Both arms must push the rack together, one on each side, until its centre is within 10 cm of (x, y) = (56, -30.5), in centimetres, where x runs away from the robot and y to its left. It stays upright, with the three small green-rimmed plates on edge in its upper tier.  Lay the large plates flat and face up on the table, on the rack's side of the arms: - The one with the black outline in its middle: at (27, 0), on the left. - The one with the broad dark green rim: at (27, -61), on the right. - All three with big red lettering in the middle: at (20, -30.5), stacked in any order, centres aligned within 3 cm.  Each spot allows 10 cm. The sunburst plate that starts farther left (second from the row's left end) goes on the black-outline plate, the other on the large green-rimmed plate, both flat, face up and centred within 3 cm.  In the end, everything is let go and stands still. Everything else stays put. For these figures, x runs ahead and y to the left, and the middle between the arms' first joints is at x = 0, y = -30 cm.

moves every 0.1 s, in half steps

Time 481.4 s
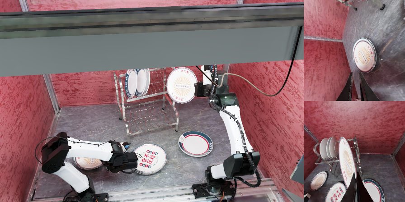C538 R559661491462531587592521532005 L443734448456548576542586470015

R524540461486484522496
R519542467484488522496
R515548468484492522496
R515552470484494524496
R510548473488494523496
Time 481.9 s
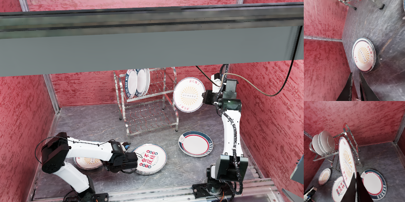C538 R568674488461540583590537524005 L443734448456548575542586470015

R510552475490496525496
R507554479490494525496
R505552481492494523496
R504552484494496523496
R502556484494496523496
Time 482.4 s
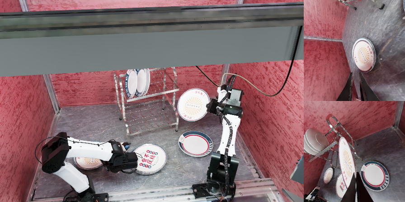C538 R574690485461547579585552511005 L443734448456548575542586470015

R502552486496496524496
R503550490498496524496
R503552494498496524496
R501550494500498524496
R499552496500498524496
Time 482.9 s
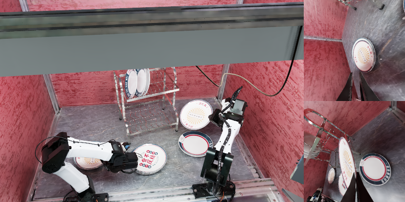C538 R579707483459551576577564498005 L444734448456548575542585470015

R498556498500498526496
R498554500500498526496
R498558502498500526496
R497560504498500526496
R495560503500500526496
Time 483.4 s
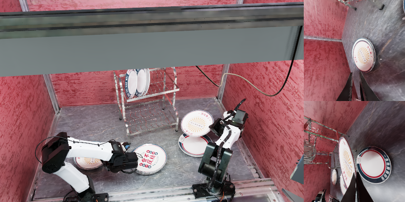C538 R582724482457553573566574484005 L444734448456548575542585470015

R496560501500500526496
R496560501500500526496
R496560501498500526496
R493536503503496519496
R491536503505496519496
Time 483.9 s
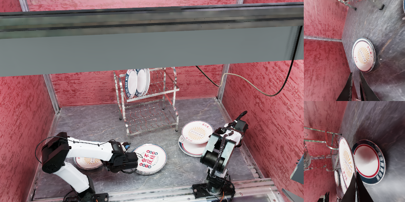C538 R584740482454556569554579472005 L444734448456548575542585470015

R492538501505496519496
R490550498503498521496
R488540498503498519496
R486526500508496513496
R485514504513494510496
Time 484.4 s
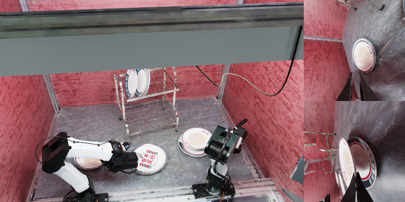C538 R585752481453557567547581464005 L444734448456548576542586470015

R486512502513494510496
R484510500513492510496
R484504500513492510496
R482500501513492510496
R480498499513492508496
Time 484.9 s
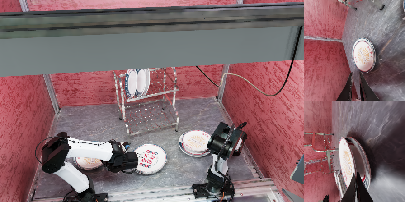C538 R585757481452557567546581463005 L444734448456548576542586470015

R480500499513492510496
R478502497511492510496
R478496499511492510496
R480490499511492510496
R480486499513492510496
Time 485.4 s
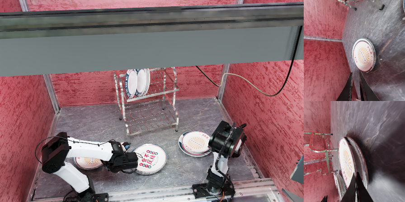C538 R585759481452557567546581463005 L444734448456548576542586470015

R480486499511492510496
R478484497511492510496
R478484497511492510496
R480486497511494510496
R486486500509494505496
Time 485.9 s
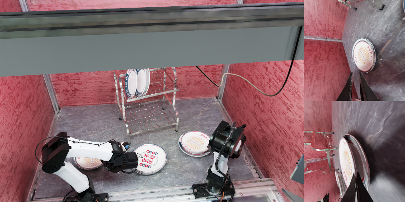C538 R583759480449554567544583466005 L444734448456548576542586470015

R492488501508496503496
R497490504506498501496
R500494502
hold
hold
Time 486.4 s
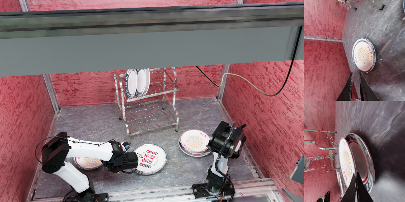C538 R582757480447551568543585469005 L444734448456548576542586470015

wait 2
R502506498
R503512496
R505516497
R505520497
R503522496
R500522498
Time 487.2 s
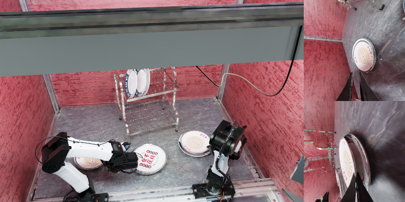C538 R583759480448552568544584469005 L444734448456548576542586470015

R498516498
R500510500
R500506500
R500506500
R498506498
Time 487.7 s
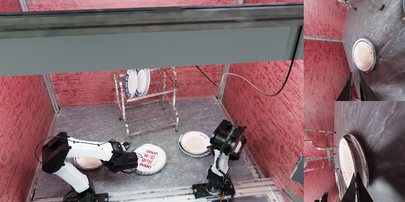C538 R583760480448552568544584470005 L444734448456548576542586470015

R498506498
R498506498
R498504500
hold
hold
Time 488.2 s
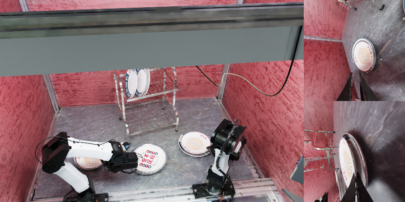C538 R583761480448552568544584469005 L444734448456548576542586470015

hold
R497502495498498502514
R495502493498498502511
R494498487498496502508
R495498481
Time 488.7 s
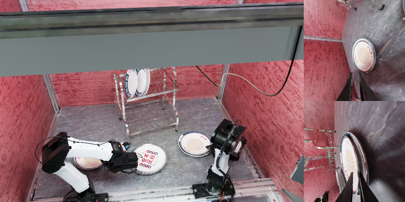C538 R582760479446551568543585470015 L444734448456548576542586470015

R502490472500498498500
R509480467503500494500
R514474462503502492500
R510474459503500494500
R515462458501500496500
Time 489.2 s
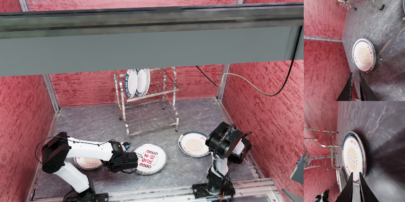C538 R585756474450548571543586472015 L444734448456548576542586470015

R517452456496502497500
R520428461494502497500
R520410463494500497500
R510396471494498499500
R497390477492496501500
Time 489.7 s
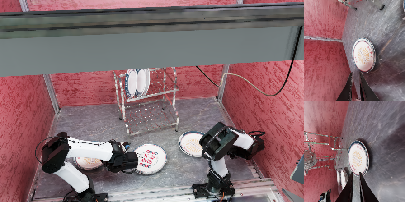C538 R595739471456548576548584474015 L444734448456548576542586470015

R481426481491496505500
R477462480489496506500
R477496480486498510500
R484502483489498506500
R490502486490500502500
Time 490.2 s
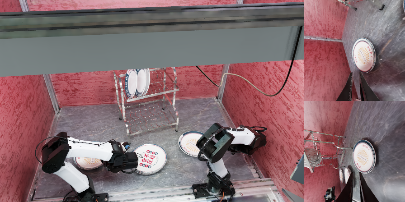C538 R593732470454548575547584475015 L444734448456548576542586470015

R494502489491500503500
R495502491492500501500
R499502494494500497500
R501502496494500497500
R503502496
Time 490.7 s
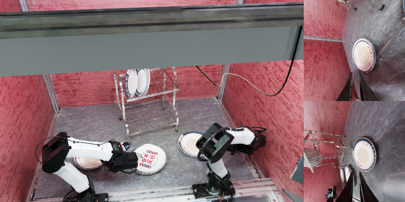C538 R592732469454550573546584472015 L444734448456548576542586470015

hold
hold
hold
hold
hold
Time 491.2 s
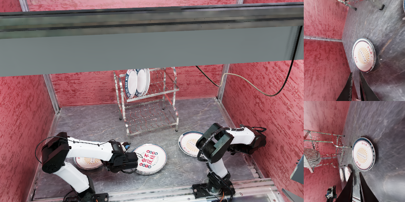C538 R592732468454551573546584471015 L444734448456548576542586470015

hold
hold
hold
hold
hold
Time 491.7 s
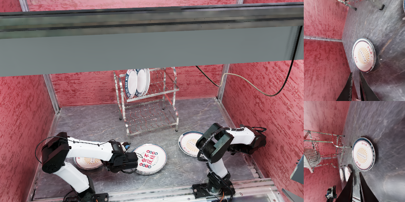C538 R592732468454551573546584471015 L444734448456548576542586470015

hold
hold
hold
hold
hold
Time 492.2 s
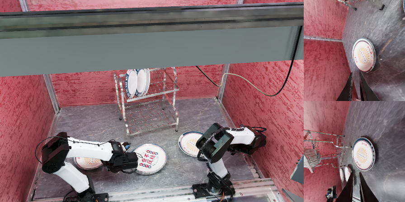C538 R592732468454551573546584471015 L444734448456548576542586470015

done
